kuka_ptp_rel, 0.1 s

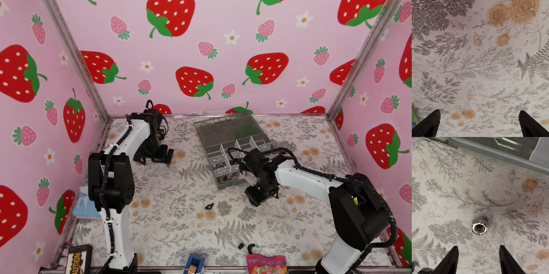R joints 33 100 64 -49 0 0, 270 -131 60, 8 6 -100, 54 -84 0, 50. L joints -7 121 103 -73 -1 0, 402 256 102, 0 0 -100, -12 -99 0, 96. Camera -124 46 900, 64 1 -77, 0 -100 -2

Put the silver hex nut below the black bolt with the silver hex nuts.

R: PTP_REL {A1 -0.04, A2 0.88, A3 -0.39, A4 1.11, A5 -0.10, A6 0.03}
R: GRIP(51.1)
